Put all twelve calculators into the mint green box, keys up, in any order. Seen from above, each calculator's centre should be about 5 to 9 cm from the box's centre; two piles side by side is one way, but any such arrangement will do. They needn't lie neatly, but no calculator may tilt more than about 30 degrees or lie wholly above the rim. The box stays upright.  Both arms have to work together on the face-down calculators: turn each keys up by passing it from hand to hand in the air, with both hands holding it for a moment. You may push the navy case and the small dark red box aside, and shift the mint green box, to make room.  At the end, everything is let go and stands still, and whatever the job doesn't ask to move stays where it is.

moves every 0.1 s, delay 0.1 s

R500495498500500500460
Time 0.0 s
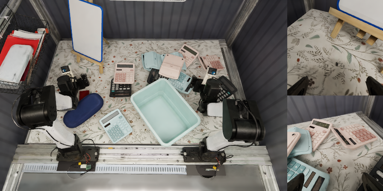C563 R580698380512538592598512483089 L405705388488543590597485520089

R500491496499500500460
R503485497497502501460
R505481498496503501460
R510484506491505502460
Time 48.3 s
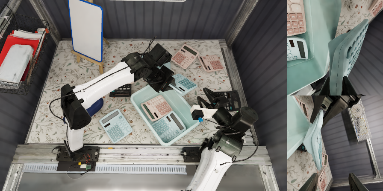C563 R561656333454512588529409528047 L531663346564576506557447562016

R498517494465505544500 L420475509514486498490
R497518493464506547500 L419479506514485500490
R498517493463508549500 L419485499512485503490
R496515492463508550500 L419488496511485505490
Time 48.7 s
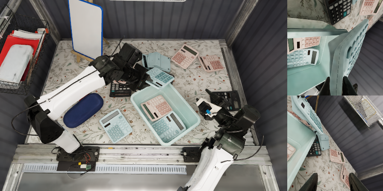C563 R562658333455518587561435545047 L505658348561576522547442567016

R496514492464508550500 L418490489509485508490
R496513492464509550500 L416492482508485510490
R495513492465509550500 L416492474506485513490
R494511492465509551500 L417493468504485516490
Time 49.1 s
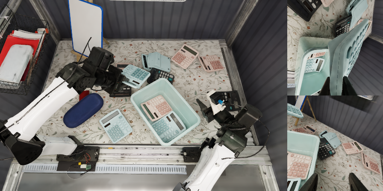C563 R563661332456524587585481549047 L480654346552576538538439569016

R494510492466510551500 L425493466501487518490
R494509492467511551500 L432494465498488519490
R494507491467511551500 L447490469496493520490
R494506491468511551500 L459484473495496520490
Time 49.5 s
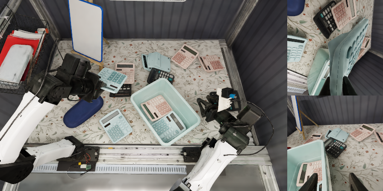C563 R564663331456528585588531535047 L458650337536582545537443574016

R494504492468511551500 L490485485494504516490
R493505492469511551500 L517492495493510513490
R492502492470512551500 L545502501492515507490
R493501493470513551500 L559507504493516503490
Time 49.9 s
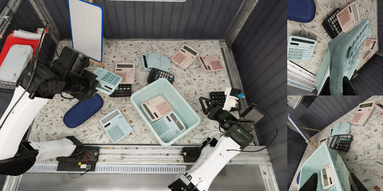C563 R565664330455531584568572509047 L459643334528588540547452574016

R493500493471513552500 L568508501494516499490
R495499494471513552500 L575503497496516494490
R496499494472513552500 L579502492496515491490
R495498495473513552500 L581504488495515490490
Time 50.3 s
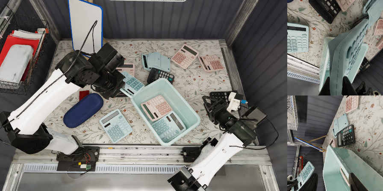C563 R566665330455533583530593480047 L482648334532591526563460566016

R495497495474514552500 L580506482494514490490
R495495495474514552500 L580506477494514490490
R497494497474514552500 L576508472494513490490
R499494498474514553500 L573509469493513490490
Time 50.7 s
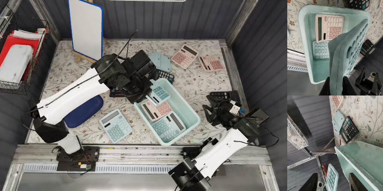C563 R568665329455532583484589457047 L508652327540591513571460557016

R500494498475515553500 L559511471494511492490
R502493499476516553500 L548511475495508493490
R504493500477516553500 L530509483497505494490
R507492501478516553500 L520506490498503494490
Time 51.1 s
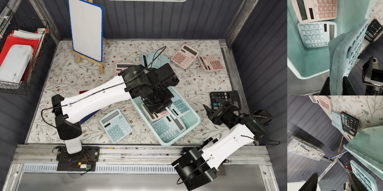C563 R571666330455531584442561446047 L526659317545589502576460551016

R515494504480517553500 L510502495499501496490
R521495506482518551500 L505502497
R534499510491515532500 L502501497
R545502515500512514500 L502501497
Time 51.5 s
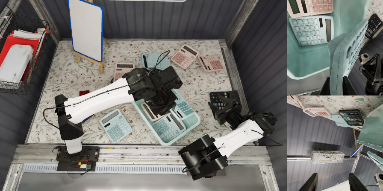C563 R579667332459528587414519453047 L529659316548588500576458550016

R545503516510505491500 L501501496
R539503515515500475500 L501502496
R531502513518496464500 L501502497
R526502512519493458500 L500501498
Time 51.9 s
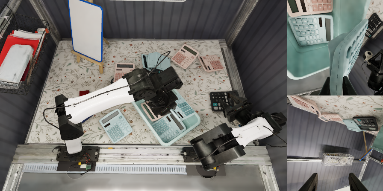C563 R595670337468527591415535460047 L530660316548588500576458550016

R522506511517491457500
R520510510515491456500
R516513508511490454500 L499498499
R515515507509490452500 L499498499
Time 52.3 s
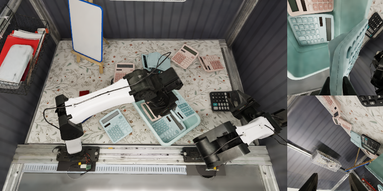C563 R603670340475527593444574464047 L530660316548587499576458550016

R510519504503489454500 L499498499
R504523501498488457500 L499498500
R499520499496491471500 L499497500
R497515498496494484500 L499497500
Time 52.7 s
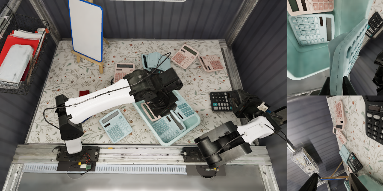C563 R606673341481534592480590462047 L530661315548588499576459550016

R495511498497496493500 L499497500
R494508498498496498500 L499497500
R493507498498497500500 L499497500
R492506498498497502500 L499497500
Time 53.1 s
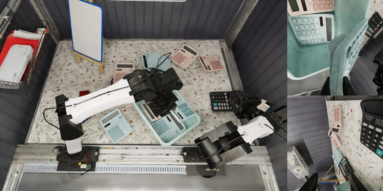C563 R607675341483538591493591460047 L530661315548588499576459550016

R492506499498498503500 L499497500
R494505499498498504500 L499497500
R496503499499499503500 L499498500
R498502499
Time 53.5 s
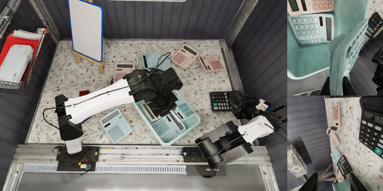C563 R606676341481539590492591459047 L530660315549587499576458550016

hold
hold
hold
R493509488491497493500
R486519477481493485500
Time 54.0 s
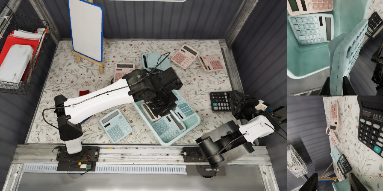C563 R605677340480540589492590458047 L529660315549587500575458550016

R490524470479490478500
R496523468481488472500
R513524473488487466500
R528523478494486459500
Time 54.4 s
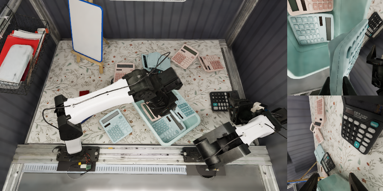C563 R602683334481558579513581443047 L529660315549587500575458550016

R542523487499485454500
R549526493501485451500
R548529500502487455500
R547527505503490459500
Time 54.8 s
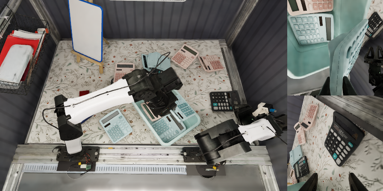C563 R611691329496564576550568446047 L529660315549587500575458550016

R537520508503493469500
R529514508502497478500
R520505506502499485500
R514502503501500491500
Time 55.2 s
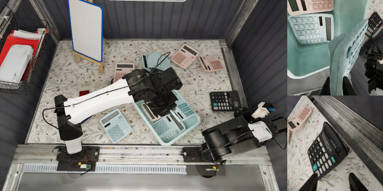C563 R620699330507563577569553451047 L529660315549587500575458550016

R508500502501500495500
R505501501500500497500
R504502501
R503502501
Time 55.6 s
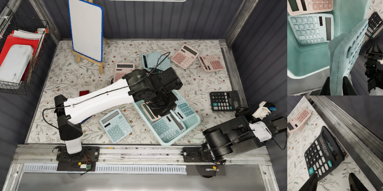C563 R622699331510562578572550452047 L529660315549587500575458550016

R502502500
hold
hold
hold
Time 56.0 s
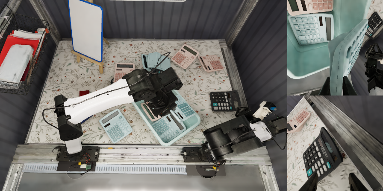C563 R623699331511562578573549452047 L529660315549587500575458550016

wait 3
R499504503 L500506499503501501490
R499508505501501501500 L500512498505502503490
R500515512503501502500 L500526497508502504490
R504519517505503502500 L502534497511503504490
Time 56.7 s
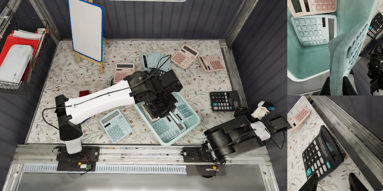C563 R621701332509562578573549452047 L529664314546589500577460550016

R508518524505503500500 L503541500511503502490
R512514527505504498500 L506540503510503499490
R516508528505504496500 L511534503508502496490
R517506526504504496500 L516528499508502495490
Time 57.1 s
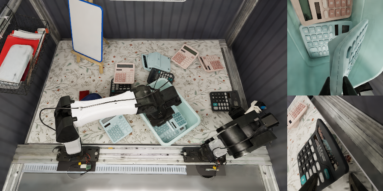C563 R620710338506561579571553454047 L526681312538592503582465546016

R515501518503504496500 L518520498507502494490
R513496510503504496500 L517519498506501494490
R512494504502504497500 L511513501504500496490
R510494502502503498500 L506508503503499498490
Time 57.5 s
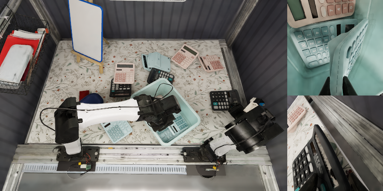C563 R622712343508559580572552454047 L529689310543590506581459542016

R507495501501502499500 L504503502
R506496501 L503503502
R506495501501502499460 L502502502502500500529
R506494501501502499460 L502501502502500500529
